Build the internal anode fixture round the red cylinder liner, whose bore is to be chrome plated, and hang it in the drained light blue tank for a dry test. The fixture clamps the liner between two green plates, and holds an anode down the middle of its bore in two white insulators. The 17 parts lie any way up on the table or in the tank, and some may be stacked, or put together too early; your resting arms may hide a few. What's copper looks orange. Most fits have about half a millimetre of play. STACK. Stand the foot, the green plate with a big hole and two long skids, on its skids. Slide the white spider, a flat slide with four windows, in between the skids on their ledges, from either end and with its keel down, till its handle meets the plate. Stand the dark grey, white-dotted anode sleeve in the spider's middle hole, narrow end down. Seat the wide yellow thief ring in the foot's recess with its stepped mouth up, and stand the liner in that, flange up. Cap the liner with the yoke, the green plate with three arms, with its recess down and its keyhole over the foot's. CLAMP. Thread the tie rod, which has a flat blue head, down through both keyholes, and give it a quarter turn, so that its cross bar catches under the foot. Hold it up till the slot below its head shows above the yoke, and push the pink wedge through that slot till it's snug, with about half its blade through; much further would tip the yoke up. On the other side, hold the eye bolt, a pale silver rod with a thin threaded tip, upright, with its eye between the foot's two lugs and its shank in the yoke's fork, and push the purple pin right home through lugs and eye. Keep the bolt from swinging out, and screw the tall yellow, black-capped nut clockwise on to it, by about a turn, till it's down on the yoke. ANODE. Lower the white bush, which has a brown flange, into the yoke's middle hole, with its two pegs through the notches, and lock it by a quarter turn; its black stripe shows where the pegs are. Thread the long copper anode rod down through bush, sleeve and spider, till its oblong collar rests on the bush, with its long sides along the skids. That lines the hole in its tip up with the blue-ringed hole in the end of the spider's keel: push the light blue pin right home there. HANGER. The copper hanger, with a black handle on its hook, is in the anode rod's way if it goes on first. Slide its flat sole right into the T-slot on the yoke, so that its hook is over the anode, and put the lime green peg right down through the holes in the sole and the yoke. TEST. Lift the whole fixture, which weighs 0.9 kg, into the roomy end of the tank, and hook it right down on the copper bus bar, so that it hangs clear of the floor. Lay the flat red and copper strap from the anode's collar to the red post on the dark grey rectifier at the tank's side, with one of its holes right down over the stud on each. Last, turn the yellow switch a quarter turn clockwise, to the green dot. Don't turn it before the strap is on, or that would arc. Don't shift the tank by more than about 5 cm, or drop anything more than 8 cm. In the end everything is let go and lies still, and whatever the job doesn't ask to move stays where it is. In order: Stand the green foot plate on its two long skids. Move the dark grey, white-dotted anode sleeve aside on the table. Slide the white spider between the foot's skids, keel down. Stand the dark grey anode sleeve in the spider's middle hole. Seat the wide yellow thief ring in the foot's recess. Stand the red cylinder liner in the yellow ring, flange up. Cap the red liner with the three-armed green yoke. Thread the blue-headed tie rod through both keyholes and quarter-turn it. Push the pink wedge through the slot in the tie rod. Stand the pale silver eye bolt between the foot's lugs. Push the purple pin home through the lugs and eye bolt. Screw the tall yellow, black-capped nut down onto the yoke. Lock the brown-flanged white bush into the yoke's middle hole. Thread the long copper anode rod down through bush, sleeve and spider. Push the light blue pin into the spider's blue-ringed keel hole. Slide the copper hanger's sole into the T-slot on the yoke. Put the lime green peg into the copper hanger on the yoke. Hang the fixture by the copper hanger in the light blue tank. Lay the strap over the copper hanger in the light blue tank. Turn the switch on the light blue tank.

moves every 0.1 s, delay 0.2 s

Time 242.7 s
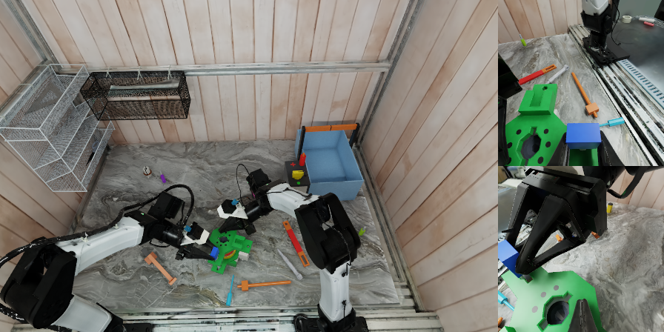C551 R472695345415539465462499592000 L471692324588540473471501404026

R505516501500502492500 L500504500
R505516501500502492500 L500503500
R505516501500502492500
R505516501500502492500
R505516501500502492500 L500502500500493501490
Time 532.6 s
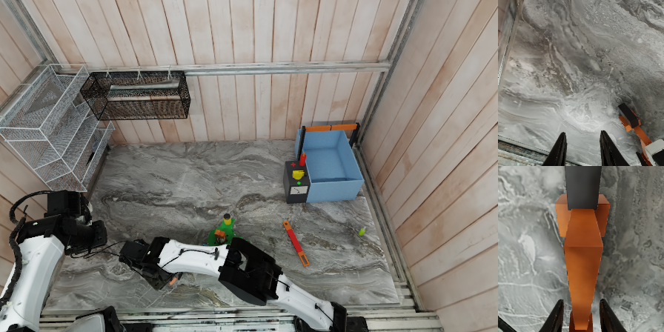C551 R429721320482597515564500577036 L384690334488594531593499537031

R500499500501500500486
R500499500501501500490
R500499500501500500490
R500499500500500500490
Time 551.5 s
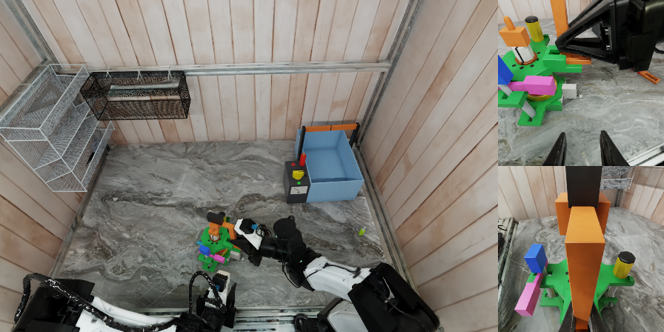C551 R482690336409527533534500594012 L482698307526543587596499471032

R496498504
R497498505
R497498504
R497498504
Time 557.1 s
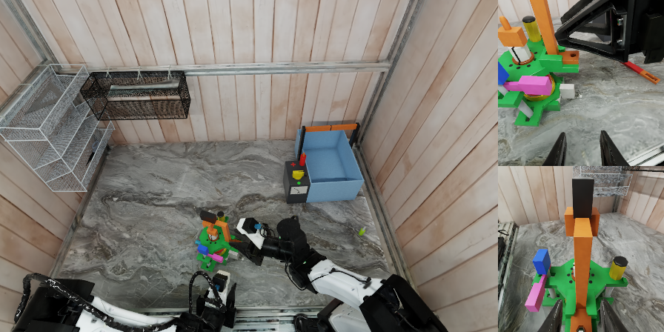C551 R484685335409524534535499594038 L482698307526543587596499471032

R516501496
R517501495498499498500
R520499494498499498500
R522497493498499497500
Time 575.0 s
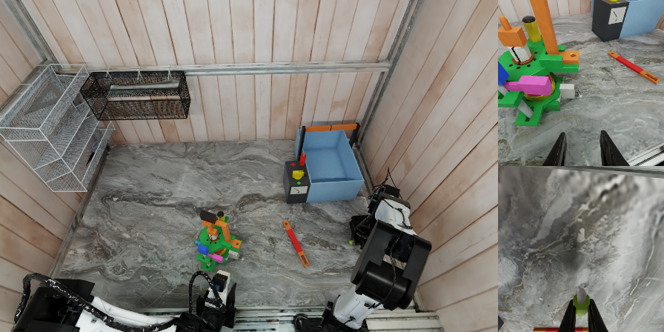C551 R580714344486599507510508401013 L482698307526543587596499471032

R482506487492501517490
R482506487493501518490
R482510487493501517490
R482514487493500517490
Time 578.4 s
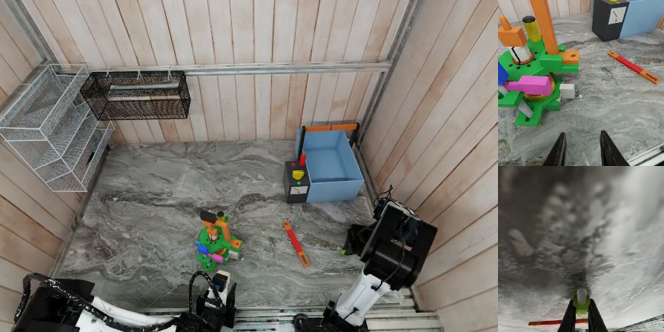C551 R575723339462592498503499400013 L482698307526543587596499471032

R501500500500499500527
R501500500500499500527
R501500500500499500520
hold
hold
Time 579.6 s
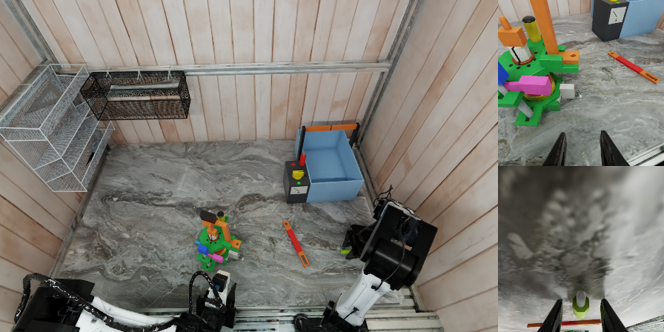C551 R575723339462593497504499400038 L482698307526543587596499471032

R496481500
R495477499500501499500
R494473499501501495500
R495471499501501491500
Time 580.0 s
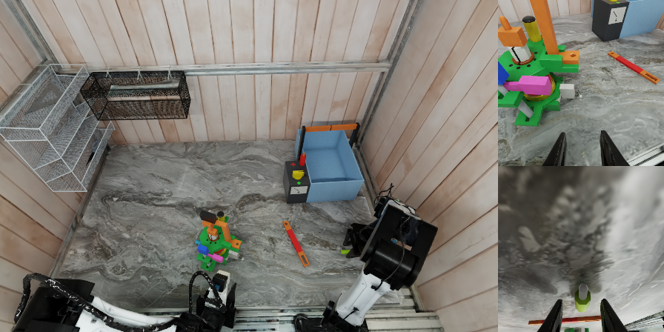C551 R575722339462592497504498400038 L482698307526543587596499471032

R497477499501502487500
R500484498500503485500
R502491497499504481500
R503496496499504479500
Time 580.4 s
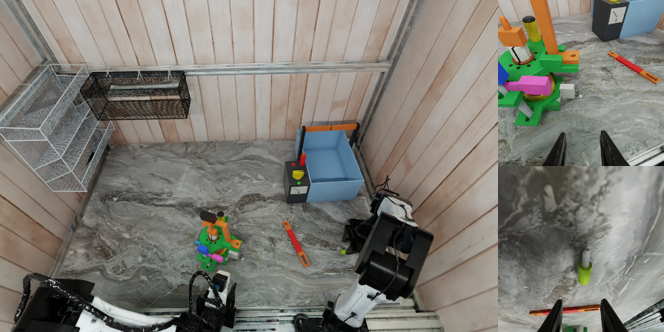C551 R573715340469595498506500400038 L482698307526543587596499471032

R505498497500504474500
R508497499502505470500
R510496501503505468500
R513496502504506467500
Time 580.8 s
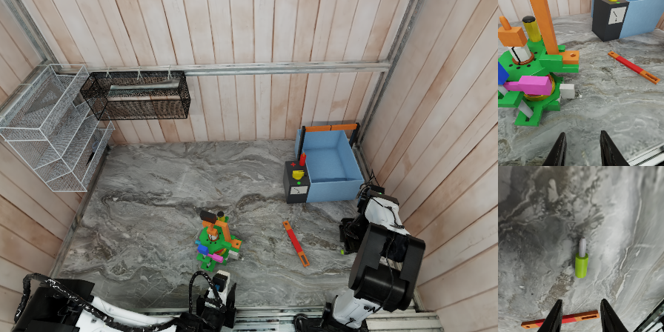C551 R571714339488599496508497400038 L482698307526543587596499471032

R515496503505507468500
R515497502505507469500
R515500503505507473500
R515502504506506477500
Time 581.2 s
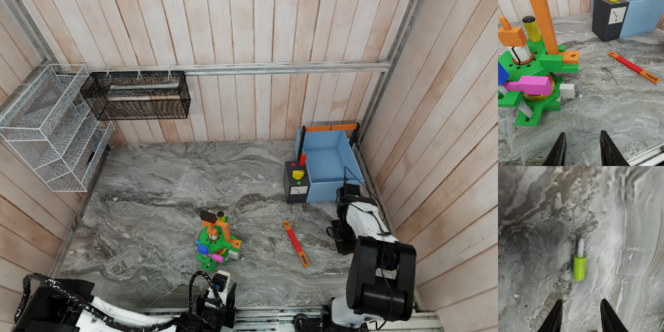C551 R570714338515599496509495401038 L482698307526543587596499471032

R514501503506506483500
R513500503505506488500
R511498503505505492500
R509498503504504494500
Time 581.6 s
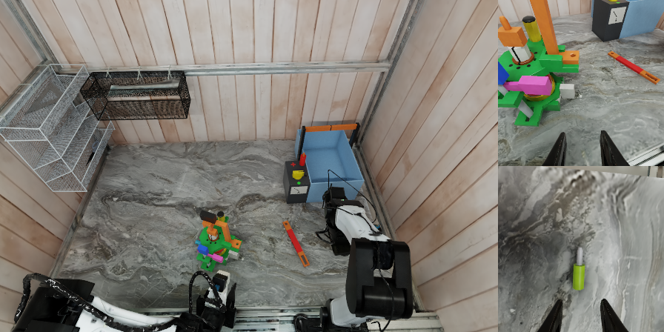C551 R572715338532595497506495400038 L482698307526543587596499471032

R507499502503503495500
R506499501503503495500
R505500500502502496500
R503499500502501498500
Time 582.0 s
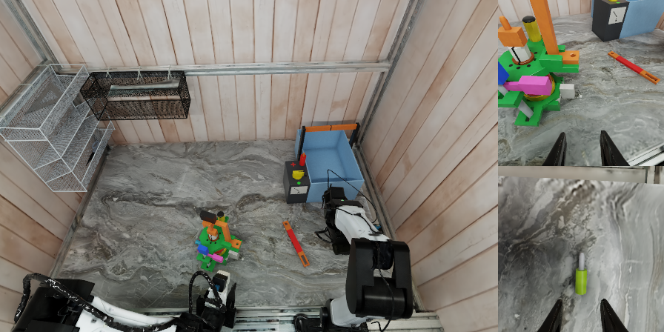C551 R573715339535594499504497400038 L482698307526543587596499471032

R501498501
R500498501
hold
hold
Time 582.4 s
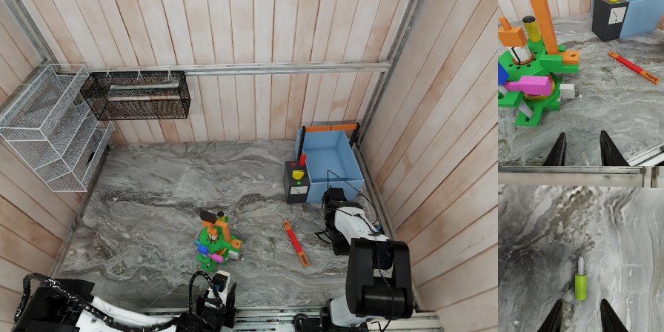C551 R574715339537593499502498400038 L482698307526543587596499471032

hold
hold
hold
hold
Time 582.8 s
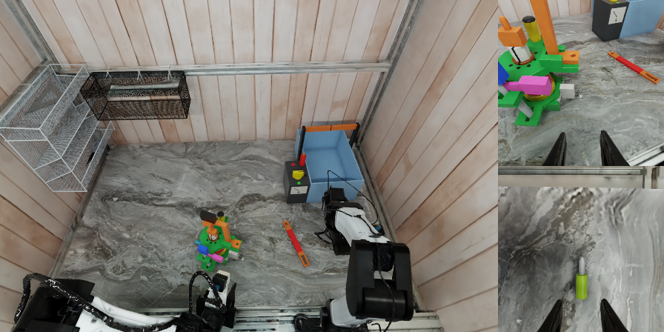C551 R574715339538593500502499400038 L482698307526543587596499471032

hold
R499507500496500500500
R499514499492500499500
R499520499492500499500
R500522501494500499500
R502517504
R502516503
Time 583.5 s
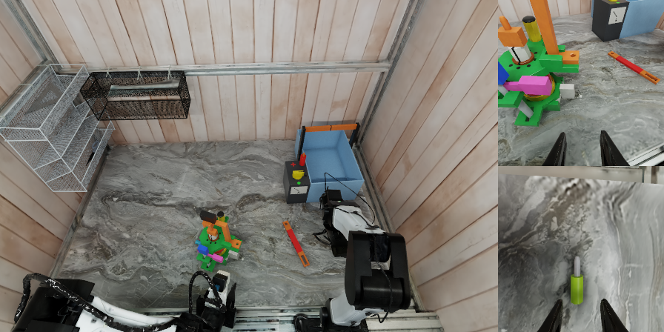C551 R574719338538593494503493400038 L482698307526543587596499471032

R501512501
R501508500
R501505500
R501505499
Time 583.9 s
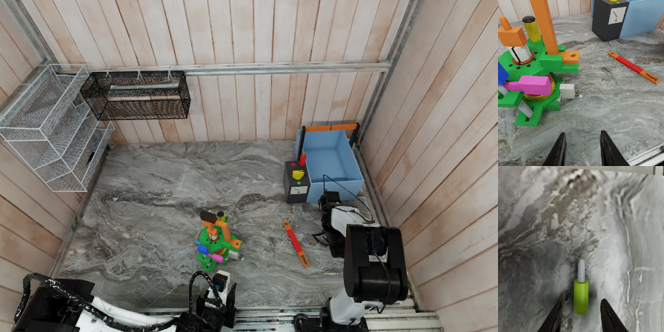C551 R574722339538592495503493400038 L482698307526543587596499471032

R501505498
R501505498
R501504498
R500502498
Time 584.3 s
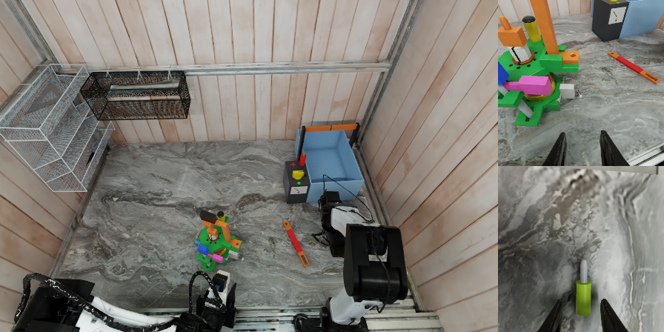C551 R574722339538592495503493400038 L482698307526543587596499471032

R500501499
hold
hold
R500500500500500500462
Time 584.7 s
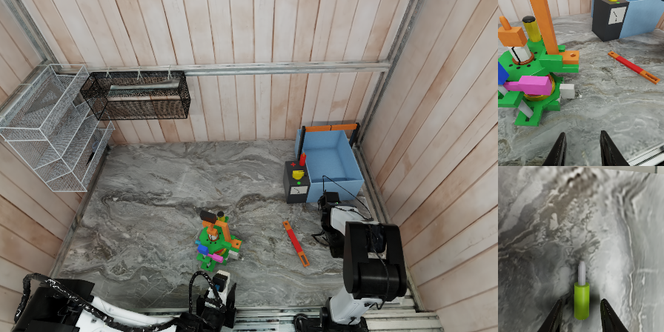C551 R574723339538592494503492400038 L482698307526543587596499471032

R500500500500500500462
R500500500500500500485
R500500500500500500489
R500500500500500500489
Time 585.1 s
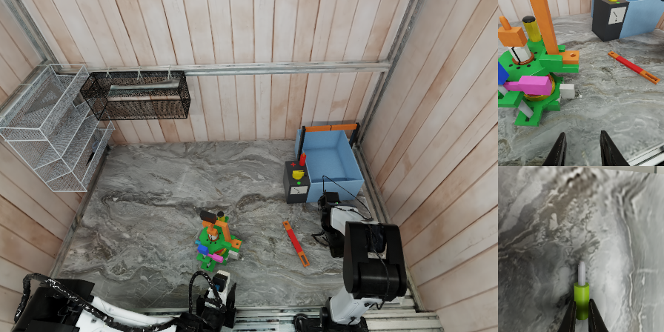C551 R574723339539592494503492400013 L482698307526543587596499471032

R500500500500500500489
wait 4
R500495500
R500491500
R499487500
R498483500500500501490
R496480503501500502490
R494478504502499504490
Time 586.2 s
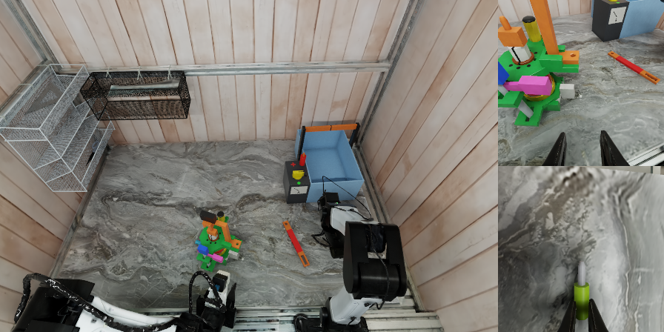C551 R574723338538592492503490401013 L482698307526543587596499471032

R489479503501499506490
R483480501500499509490
R474480501499498514490
R468479500499498517490
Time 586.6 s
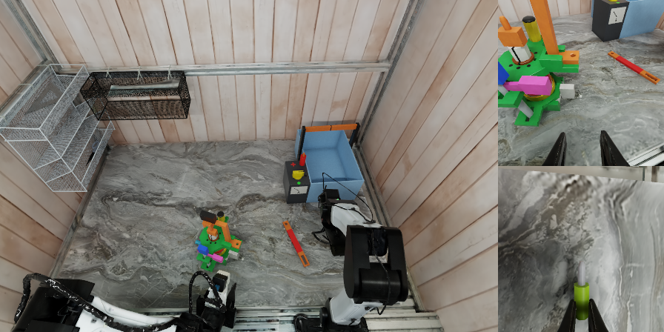C551 R573719338537592492503490401013 L482698307526543587596499471032

R459477499498497522490
R453476497497497525490
R442472495496497531490
R434469493495496535490
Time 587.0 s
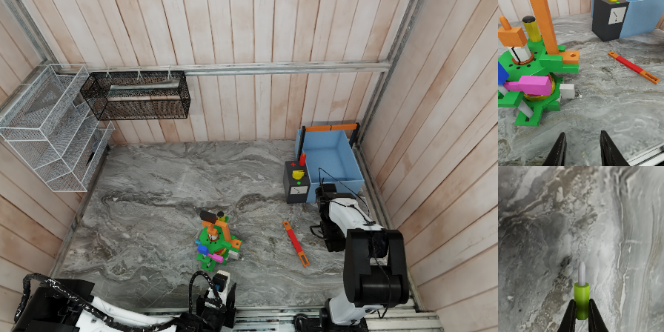C551 R565714339525596491508488401013 L482698307526543587596499471032

R426464491494495540490
R421461490493495543490
R418459489492494544490
R416458489491493545490
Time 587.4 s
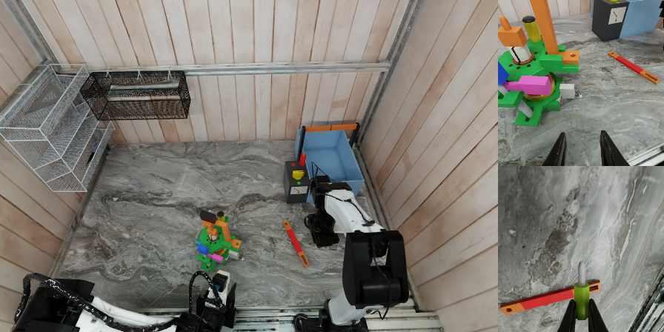C551 R548707339497599487516487402013 L482698307526543587596499471032

R416458489490493546490
R417458489489493546490
R421457490490494545490
R426456492492495543490
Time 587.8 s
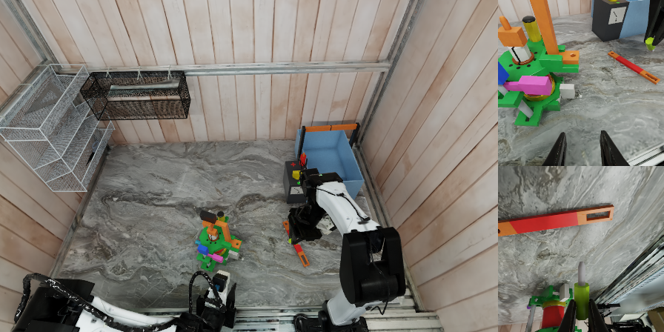C551 R526698338463590478528488405013 L482698307526543587596499471032

R438459494493497538490
R448462497495498533490
R457466501496498529490
R462468503498499526490
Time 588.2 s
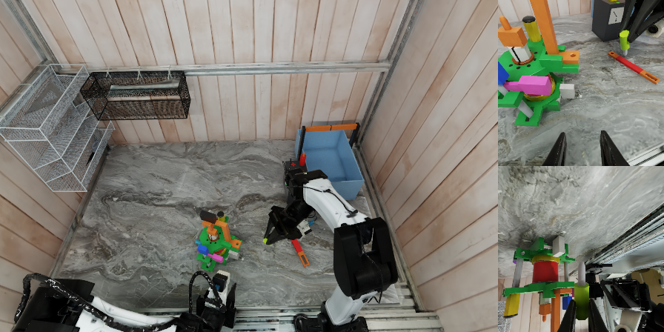C551 R507691334438572467537490408013 L482698307526543587596499471032

R466470503498499524490
R470471503499499522490
R472473503498500520490
R474474504498500519490
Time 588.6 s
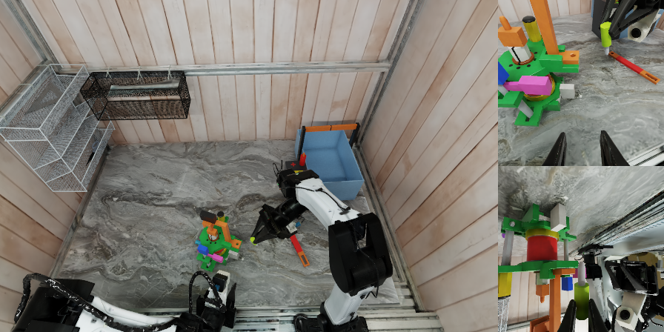C551 R498687333428559463541493409013 L482698307526543587596499471032

R476475504498500518490
R477476504498500518490
R479478504499500517490
R480479504499500517490
